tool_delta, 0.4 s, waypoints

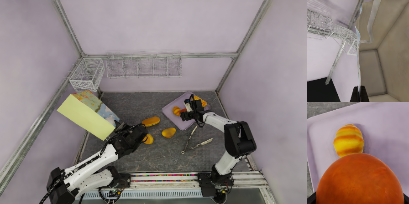R 252 815 545, -22 80 56, 94 1 34, 87. L -211 616 357, -62 8 78, -69 43 -58, 3. Camera 900, 0 77 64, 100 0 0

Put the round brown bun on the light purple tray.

R495535483492500510495 L500500500500500500497
